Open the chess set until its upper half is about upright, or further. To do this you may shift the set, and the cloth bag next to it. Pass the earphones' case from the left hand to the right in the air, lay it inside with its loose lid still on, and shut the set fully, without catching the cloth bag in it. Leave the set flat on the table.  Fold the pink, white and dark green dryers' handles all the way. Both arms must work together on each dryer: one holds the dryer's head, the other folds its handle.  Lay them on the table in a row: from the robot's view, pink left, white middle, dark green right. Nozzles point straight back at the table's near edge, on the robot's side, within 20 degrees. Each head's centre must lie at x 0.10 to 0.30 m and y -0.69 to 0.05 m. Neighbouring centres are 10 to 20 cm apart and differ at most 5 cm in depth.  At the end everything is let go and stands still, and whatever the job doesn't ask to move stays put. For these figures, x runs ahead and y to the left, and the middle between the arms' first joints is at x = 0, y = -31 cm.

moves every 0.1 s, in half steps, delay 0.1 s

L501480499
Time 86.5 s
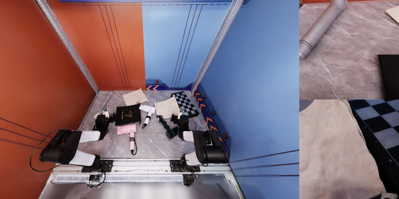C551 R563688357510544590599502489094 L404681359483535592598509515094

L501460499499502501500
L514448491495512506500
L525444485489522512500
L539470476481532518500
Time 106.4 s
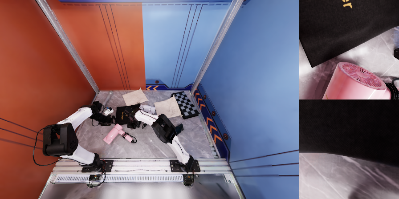C551 R458699327468594491595532500000 L422681334551586503586449494085

R507478463504500507500 L515496478487534499500
R503478473506500508500 L514490485492532500500
R509480470504502507500 L514486497497534500500
R502478477504500507500 L511486497497524500500
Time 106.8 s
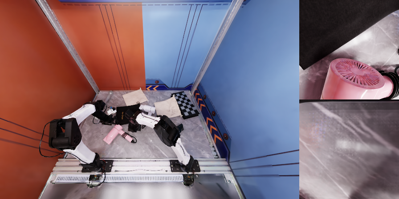C551 R460699321469594490595532500000 L424682333550586491584449482085

R502480480506500505500 L510488493496524499500
R502480483506500505500 L511488494494526500500
R507480481504500504500 L513488498494530500500
R504478484504500504500 L511488497496524499500
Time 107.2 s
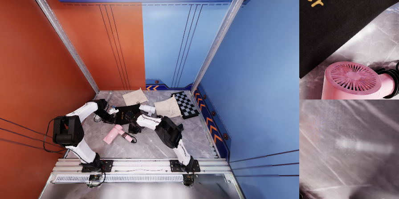C551 R461698318468594490595532500000 L425682335548587485582450472085

R501480490504500504500 L510488493493526499500
R500480494504500504500 L511488494493528499500
R500482494504500504500 L510488495493524499500
R501482496504500504500 L508488491493520499500
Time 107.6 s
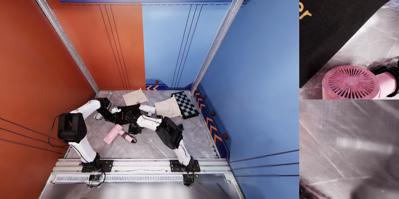C551 R461698317468594490595532500000 L427683336546587480578450462085

R501482496504500504500 L505486489493518499500
R500484497 L505486489493514499500
R497490500 L504486490493510499500
L502486486493506499500
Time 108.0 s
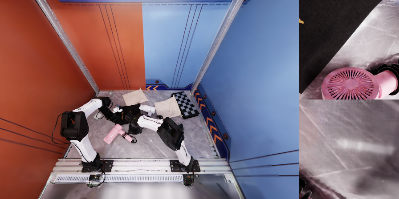C551 R461696316466594492594534501000 L428683337544587476575450456085

L501486487493502499500
R501504499 L502488489493502499500
L502486489493502499500
L503488491
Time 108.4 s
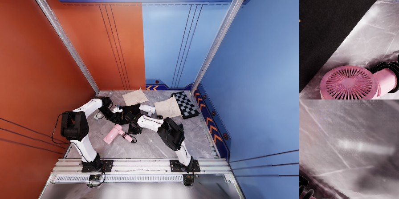C551 R461696316466594492594534501000 L428682336544586475574450455085

L501492493
L503498494
L501500496
hold
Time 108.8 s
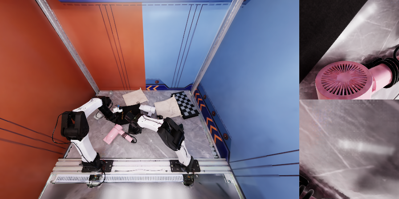C551 R461696316466594492594534501000 L428681335544586473574449456085

hold
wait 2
L498518490501496501494
L494534480503494500494
L492534479
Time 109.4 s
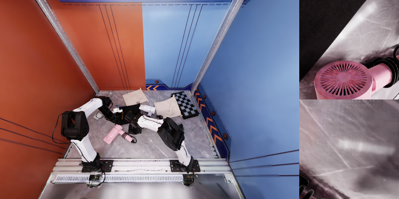C551 R461696316466594492594534501000 L428682334544585471573448457081

L498528487506494500500
L506520503511496500500
L508520500511496500500
L510520498508494500500
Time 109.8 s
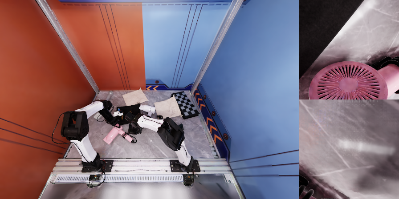C551 R461696316466594492594534501000 L428689330544585469574447458079

L510514501508494500500
L510508504511494500500
L510506504510496498500
L511506502510496498500
